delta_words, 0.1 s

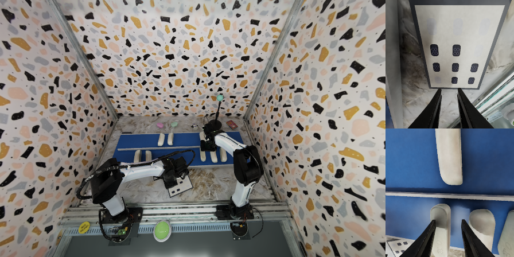R 111 797 509, -15 96 25, 99 14 6, 45. L -110 832 289, -3 100 2, 40 3 -92, 27. Camera 873, 2 75 66, 100 -3 0

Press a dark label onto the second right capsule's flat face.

R right 2 down 4 near 1 tipnear 1 tipright 1 close 1 L right 3 down 4 near 6 tipnear 1 cw 1 close 1
